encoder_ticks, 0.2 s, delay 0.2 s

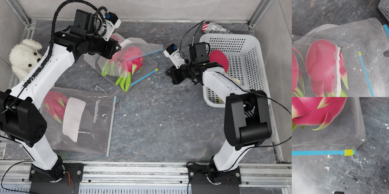R joints 13 104 66 -19 -31 -19, 406 -127 86, 33 61 -72, 68 -68 -26, 0. L joints -20 107 96 -41 23 2, 442 74 209, 41 -56 -72, -57 -77 27, 2. Camera -49 -31 909, 38 0 -92, 1 -100 1
2193,3235,2796,1832,1691,1836,0,1818,3260,3139,1587,2304,2075,2

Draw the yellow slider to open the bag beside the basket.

2194,3222,2793,1844,1681,1837,0,1869,3313,3261,1493,2409,2054,0
